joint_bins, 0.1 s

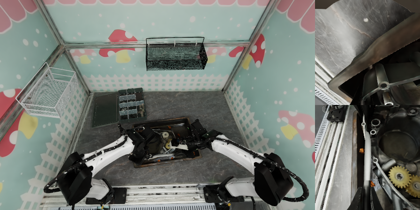R joints 31 80 48 -36 -42 -53, 185 -62 113, -12 70 -70, 99 8 -10, 11. L joints -45 84 57 -62 3 -106, 167 132 83, -3 -5 -100, 89 -46 -1, 7. Camera -86 55 886, 62 -2 -79, -1 -100 1

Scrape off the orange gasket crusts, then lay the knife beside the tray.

128 128 128 129 128 128 0 128 128 128 128 128 128 0
